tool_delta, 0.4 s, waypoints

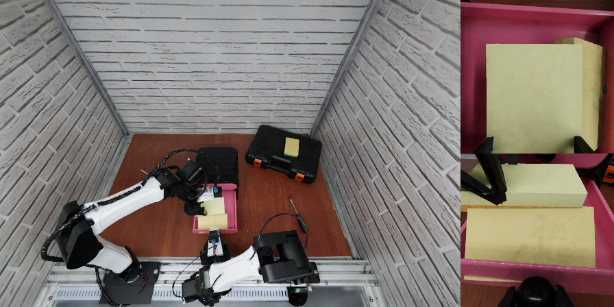R -47 785 222, -9 37 93, 100 -1 10, 31. L -92 735 324, 42 91 2, 7 -1 -100, 58. Camera 882, 1 78 63, 100 -1 0

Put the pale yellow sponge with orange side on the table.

R500500500500500500490 L492502472500502499489
